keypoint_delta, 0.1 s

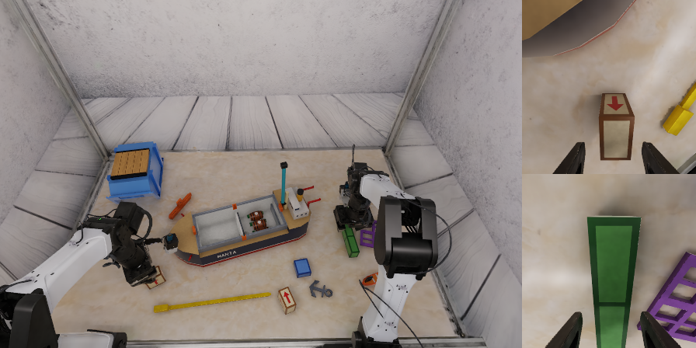R 276 829 499, 0 100 2, 100 0 7, 56. L -319 795 342, 11 99 5, 51 -1 -86, 49. Camera 865, 0 75 66, 100 1 0

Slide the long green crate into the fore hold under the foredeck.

R500508502496499496505500496 L499493499503500496498500504
